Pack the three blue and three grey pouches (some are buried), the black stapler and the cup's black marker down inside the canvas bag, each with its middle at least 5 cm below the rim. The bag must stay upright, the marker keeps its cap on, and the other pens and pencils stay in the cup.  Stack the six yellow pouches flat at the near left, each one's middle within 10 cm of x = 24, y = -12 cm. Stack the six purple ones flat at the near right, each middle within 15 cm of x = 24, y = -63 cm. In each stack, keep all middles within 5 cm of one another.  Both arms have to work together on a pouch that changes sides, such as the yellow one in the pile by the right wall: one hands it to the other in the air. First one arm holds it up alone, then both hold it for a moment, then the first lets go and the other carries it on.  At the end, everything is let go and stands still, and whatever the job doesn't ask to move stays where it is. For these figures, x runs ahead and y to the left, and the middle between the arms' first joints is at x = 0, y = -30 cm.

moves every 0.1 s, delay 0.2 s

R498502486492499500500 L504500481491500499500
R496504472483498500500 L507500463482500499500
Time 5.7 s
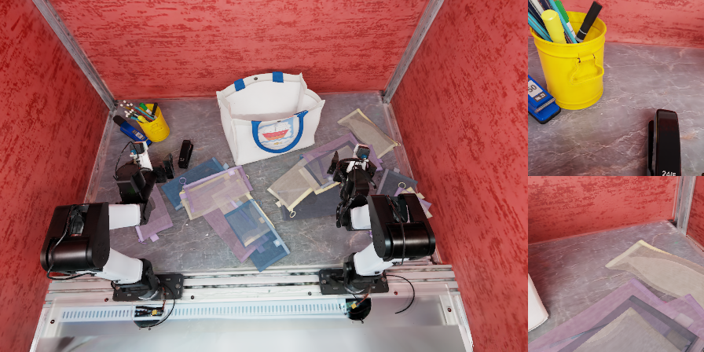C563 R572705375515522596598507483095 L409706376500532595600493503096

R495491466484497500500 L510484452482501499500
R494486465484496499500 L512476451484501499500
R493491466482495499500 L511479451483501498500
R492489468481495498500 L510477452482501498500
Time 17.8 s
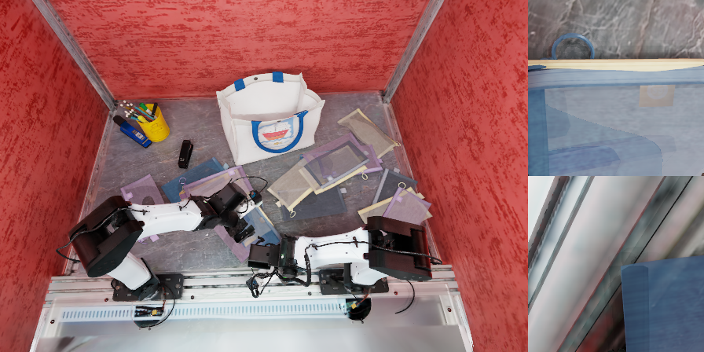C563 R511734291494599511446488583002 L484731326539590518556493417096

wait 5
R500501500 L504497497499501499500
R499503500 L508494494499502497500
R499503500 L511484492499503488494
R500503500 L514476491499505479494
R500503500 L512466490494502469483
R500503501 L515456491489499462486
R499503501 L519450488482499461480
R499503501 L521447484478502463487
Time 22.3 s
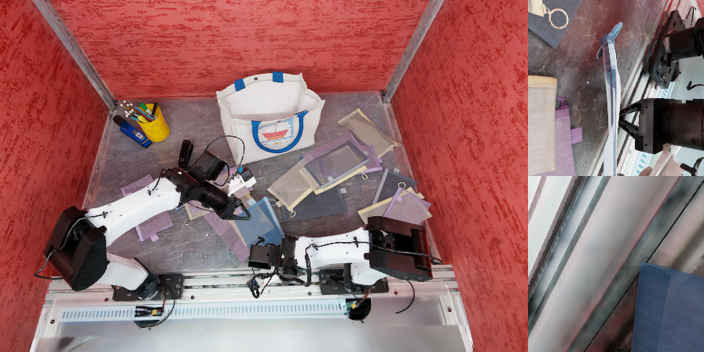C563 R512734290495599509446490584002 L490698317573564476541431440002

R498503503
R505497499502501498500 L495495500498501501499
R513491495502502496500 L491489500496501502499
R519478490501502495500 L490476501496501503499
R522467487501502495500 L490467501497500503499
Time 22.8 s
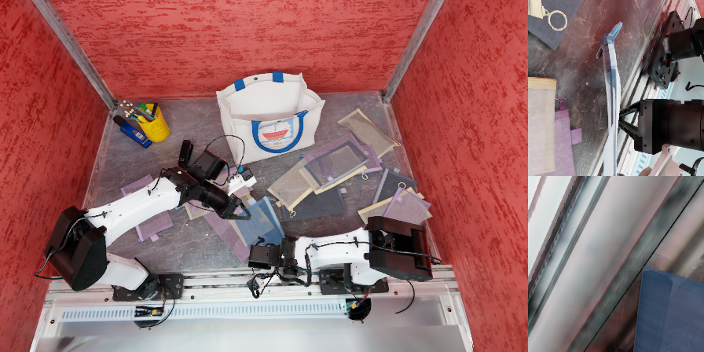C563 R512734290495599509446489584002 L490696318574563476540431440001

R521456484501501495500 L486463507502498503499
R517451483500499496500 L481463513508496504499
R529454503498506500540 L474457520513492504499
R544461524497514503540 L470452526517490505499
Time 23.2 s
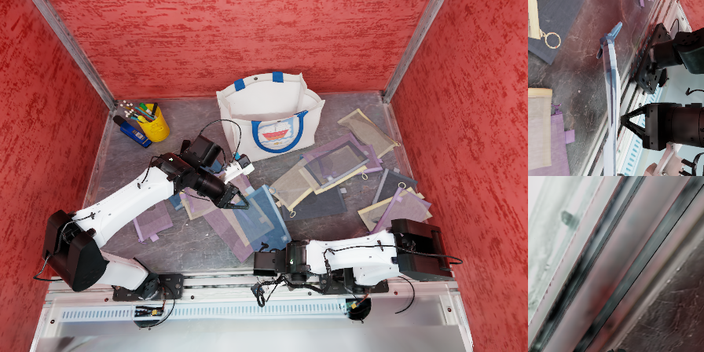C563 R515722284494599510445489582002 L488682323575563481540433437001

R553468544499523505540 L469447529520489505499
R554475549500524504540 L470446531521489505499
R549482552500525500540 L473447532521490504499
R542483554500525499521 L475448533520490504499
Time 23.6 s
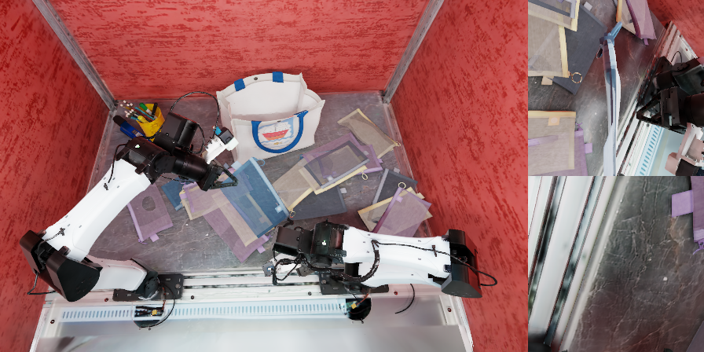C563 R527709298485598514471482594070 L481660332578562504545447428001

R534481557500524501506 L479448536521490503499
R527479561500523503500 L483449541521490503499
R527482563498522506500 L488454548521491502499
R525484566497522508500 L491456554521491502499
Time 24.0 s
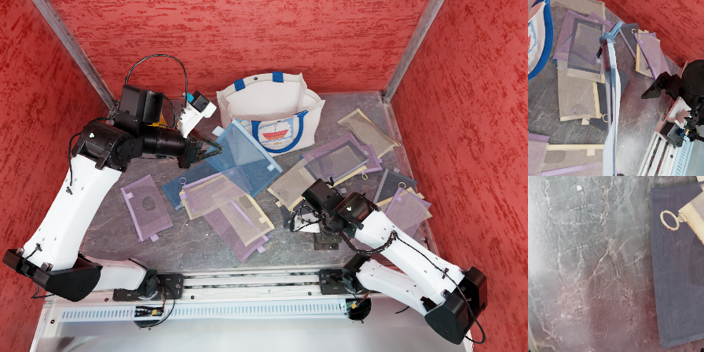C563 R542704318493598519508481598091 L475635342579554528550467420001

R526488568497522512500 L496460560522491501499
R526489568498522514500 L500461565523492501499
R528492568499522517500 L508475574521493501499
R528494567499522519500 L515485582520494501499
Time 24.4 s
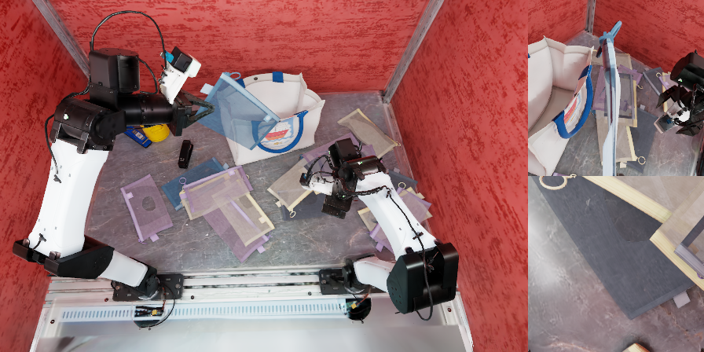C563 R553702337494599515537488592091 L473619354579544543554484418001

R529496567500522520500 L522508582514495502499
R529496567500523521500 L525523580510496502499
R529497567501524521500 L525533568505497503499
R530497567501525521500 L524535559504498502499
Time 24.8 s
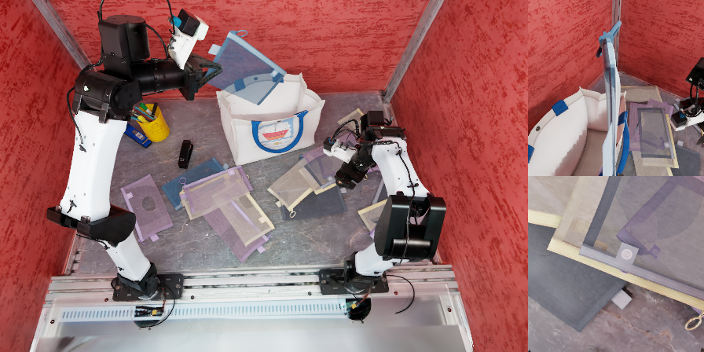C563 R566703359484597515562498579091 L479612375578534552556498417001

R531497566502524519500 L519531545503499503499
R533496567503523517500 L517527534503499503499
R520496544502515512500 L512533527502500507499
R507497521501507507500 L509542522501500511499
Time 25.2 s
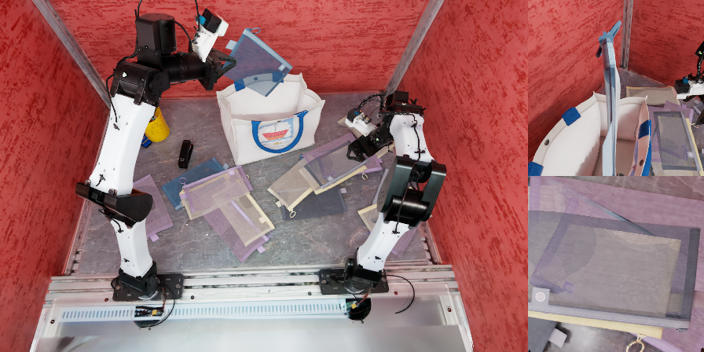C563 R579703382474594524580507560091 L484622390578535552556500417001

R495498503499502505500 L507555523499501515499
R493497501499500505500 L507569525497502518499
R493497502500500504500 L507582526495502521499
R493497502500500504500 L507586525495503522499
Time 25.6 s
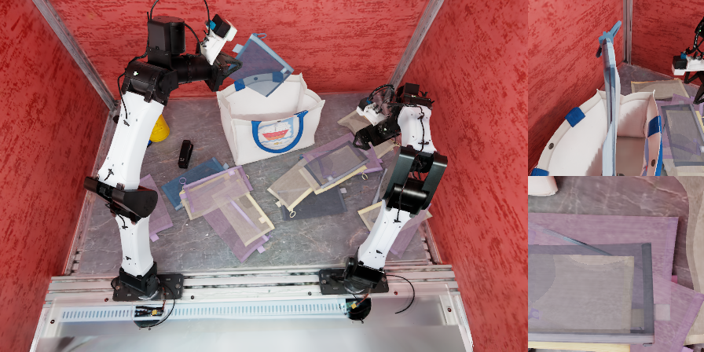C563 R585703389473592528585510552091 L487628394577538551553507415001

R494497502500500504500 L505584522496503521499
R495497502500500503500 L505583521496504521499
R496499502 L504583520496504520499
R497502501 L504581520497504519499
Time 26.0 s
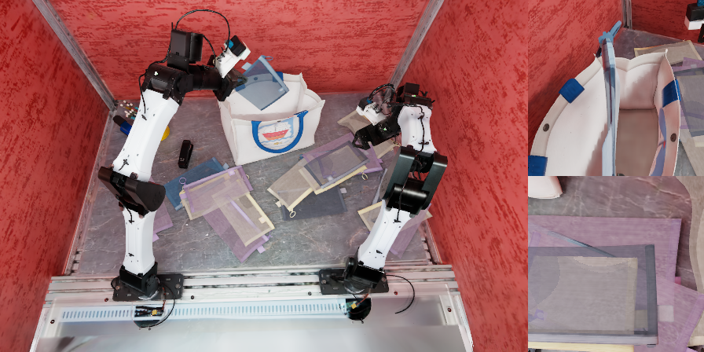C563 R584702389471591528585511552091 L489647399572552546547513413001

R498503500 L503574517497504517499
R499502500 L503569515497504515499
L502561513497503513499
L502555511496502511499
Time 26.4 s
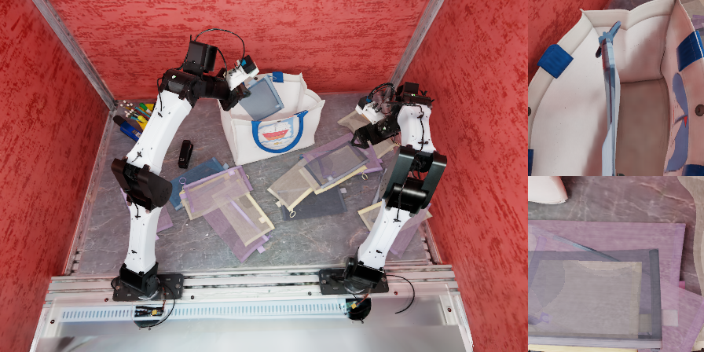C563 R583703390469591527585513552091 L490664403566562542540518410001

L501542507497500508499
L501533505497499506499
L500527504497499505517
L500520504498499504517
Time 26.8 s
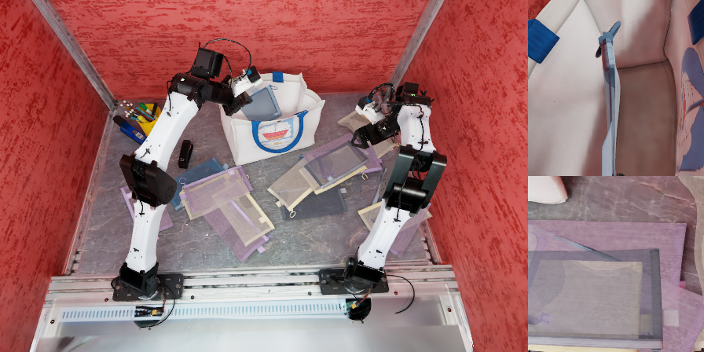C563 R583703390469591527585513552091 L490673405564567539536519408001

L500519504498499504513
L500519504498498504500
L500518504498498504500
L501516503498499503500
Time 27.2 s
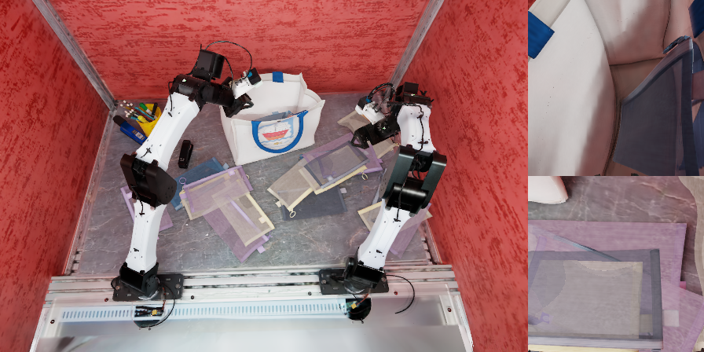C563 R583703390469591527585513552091 L490675405562568538535519408017

L501513502
L500506502
L493482493502499499500
L486461485505499498500
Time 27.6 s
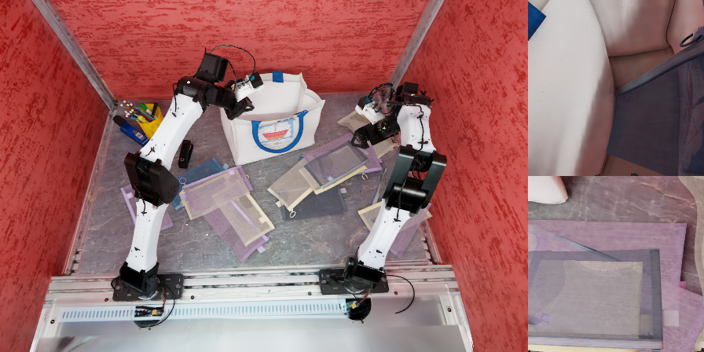C563 R583703390469591527585513552091 L490680406560571538536518408017

L482444475508499497500
L479423469512499495500
L483412463517500492500
L487414460520501491500
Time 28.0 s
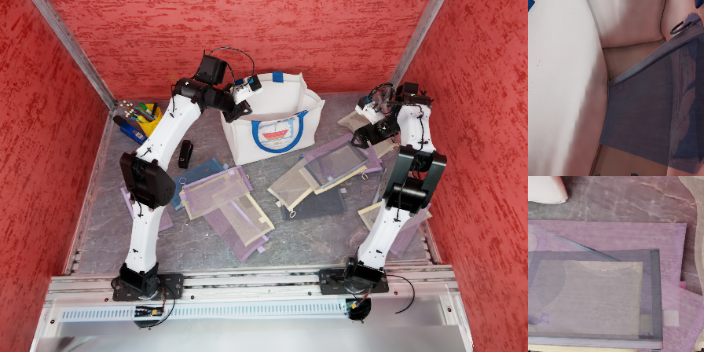C563 R583703390469591527585513552091 L488678402559572537536518408017

L484428458520502492500
L481438460520501493500
L503475464516510504489
L525507467511517514489
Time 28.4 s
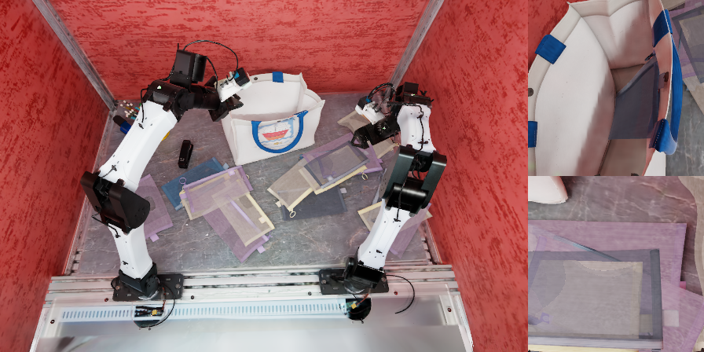C563 R583703390469591527585513552091 L482655387564561548537531412017

L545531470509523521495
L551547471506525525500
L548549474507525526500
L544544476509525525500
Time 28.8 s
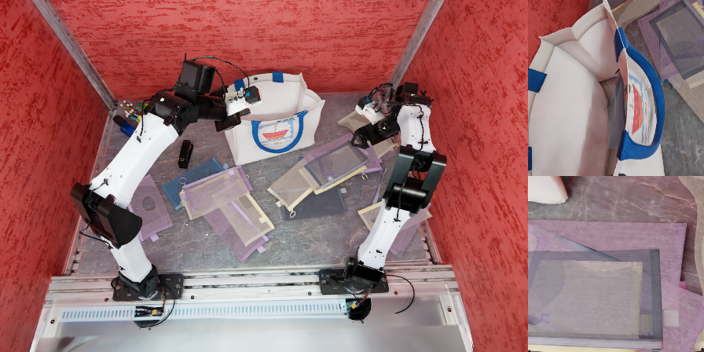C563 R583703390469591527585513552091 L495660377564566540512543411003

L541542476511526524500
L541541477512526524500
L539547481513526523500
L538551484513527523500
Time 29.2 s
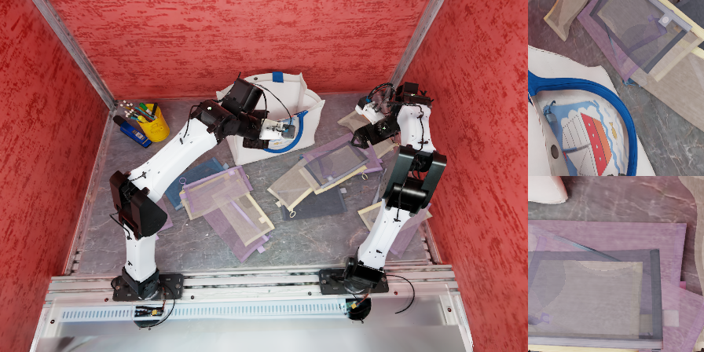C563 R583703390469591527585513552091 L510674370557576530480549415003

L534556487514527523500
L533556490514527521500
L532558489513525518500
L532558488510523516500
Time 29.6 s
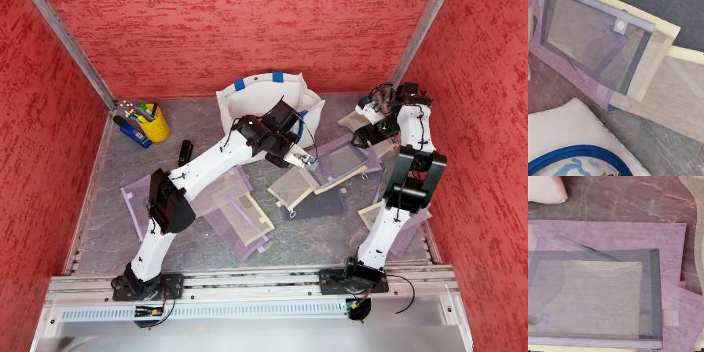C563 R583703390469591527585513552091 L527695364545586525442549435003

L520537493507515510500
L510515498505508505500
L498496502503503502500
L497488504
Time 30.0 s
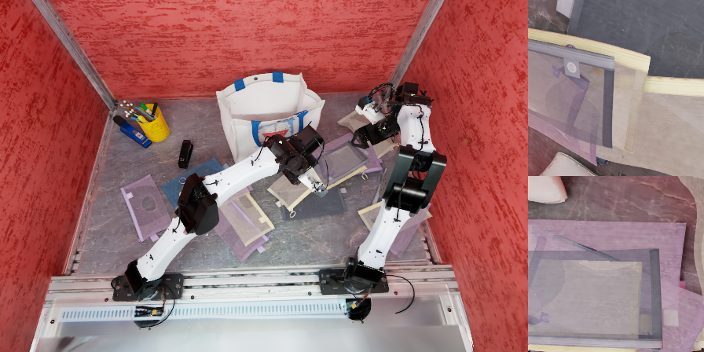C563 R583703390469591527585513552091 L536711360538590522425544451003

L497489504
L497491503
L496493502
L496494501
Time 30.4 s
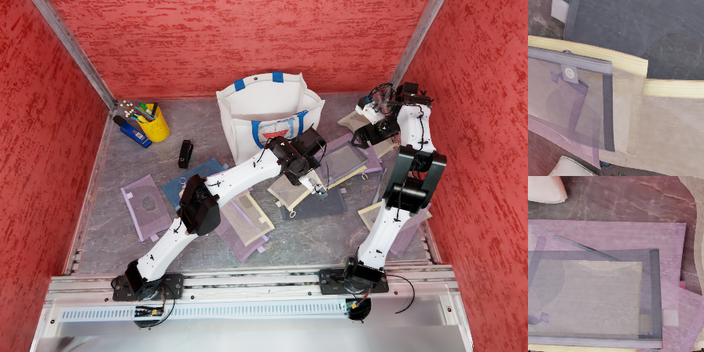C563 R583703390469591527585513552091 L537711360538589524423545454003

L497495500
L498495499
L500494499
L501494499
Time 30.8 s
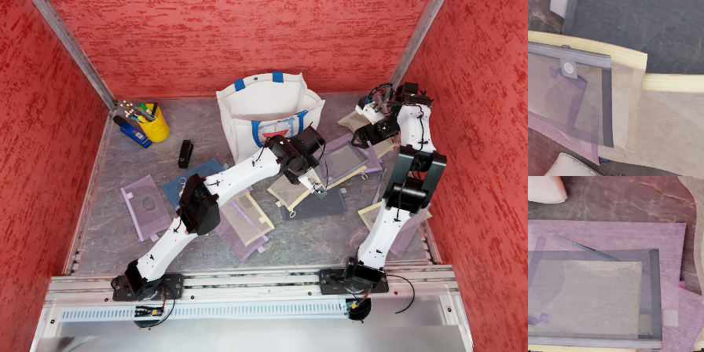C563 R583703390469591527585513552091 L536711360537590524423544453003

L501494500
L501496500
L501496500
L501496500
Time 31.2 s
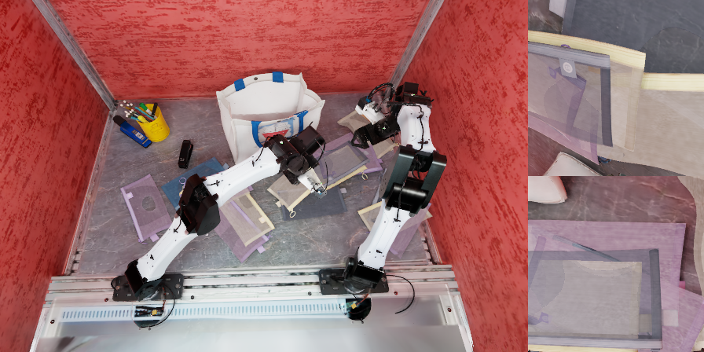C563 R583703390469591527585513552091 L536710360537590523423544453003

L501496500
L501496500
L501496500
L501496500
L500497500
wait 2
L500503499
L500505499
